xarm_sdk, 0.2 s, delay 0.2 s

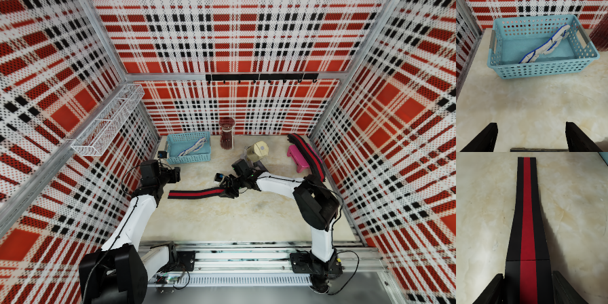R 299 99 67, -1 75 -67, 100 -2 -5, 49. L 362 350 167, 81 1 -59, 2 -100 1, 70. Camera -43 58 798, 64 1 -77, 1 -100 0
right.set_servo_cartesian([298.8, 98.7, 66.5, -176.1, -48.2, 85.7])
right.set_gripper_position(479)
left.set_servo_cartesian([361.9, 349.6, 166.7, 179.1, -54.1, 1.6])
left.set_gripper_position(678)

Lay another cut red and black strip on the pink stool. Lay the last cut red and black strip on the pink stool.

right.set_servo_cartesian([305.3, 87.5, 155.4, -180.5, -57.8, 88.0])
right.set_gripper_position(355)
left.set_servo_cartesian([362.0, 349.6, 166.7, 179.1, -54.2, 1.6])
left.set_gripper_position(684)
